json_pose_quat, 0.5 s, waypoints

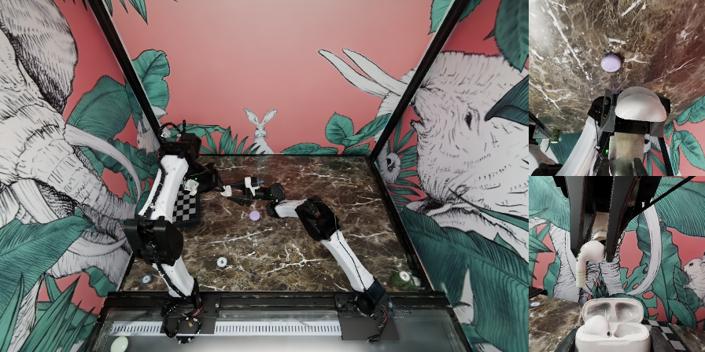R 372 188 177, -15 94 30, 98 10 17, 49. L 345 208 246, 13 -50 -86, 99 12 8, 16. Camera -126 53 887, 63 -1 -77, 0 -100 0
{"right": {"position": [0.372, 0.188, 0.177], "rotation": [0.564, -0.343, -0.482, -0.575], "gripper": 0.049}, "left": {"position": [0.345, 0.208, 0.246], "rotation": [0.223, 0.649, 0.713, -0.148], "gripper": 0.016}}

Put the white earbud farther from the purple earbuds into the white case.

{"right": {"position": [0.371, 0.192, 0.173], "rotation": [0.572, -0.348, -0.482, -0.565], "gripper": 0.038}, "left": {"position": [0.368, 0.208, 0.246], "rotation": [0.260, 0.649, 0.707, -0.108], "gripper": 0.013}}
